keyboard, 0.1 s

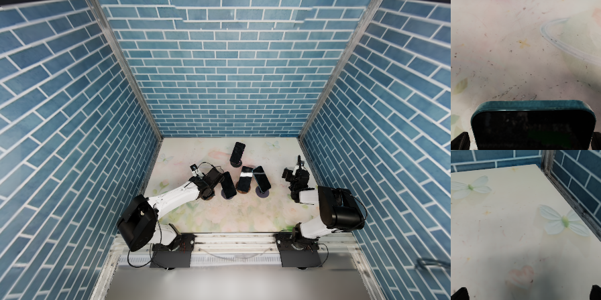R 434 789 491, 30 41 86, 95 -6 -30, 93. L -139 753 400, -29 73 62, 86 -10 50, 93. Camera 871, 0 77 64, 100 0 0

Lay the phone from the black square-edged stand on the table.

L> w1
